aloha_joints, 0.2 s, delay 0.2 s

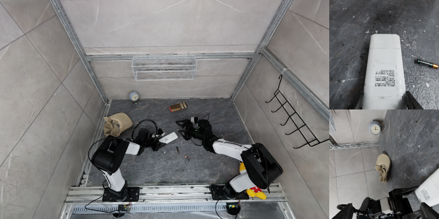R joints 28 89 38 30 -24 83, 347 -38 168, 56 77 -31, -20 -24 -95, 85. L joints -22 102 33 28 35 21, 312 73 40, 35 -76 -55, -88 -47 9, 53. Camera -105 55 907, 63 0 -78, -1 -100 -1
[-0.385, 1.774, 0.568, 0.482, 0.603, 0.364, 0.55, 0.497, 1.550, 0.672, 0.531, -0.420, 1.446, 0.89]

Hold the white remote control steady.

[-0.386, 1.763, 0.576, 0.398, 0.598, 0.499, 0.41, 0.557, 1.593, 0.962, -0.120, -0.290, 1.571, 0.90]
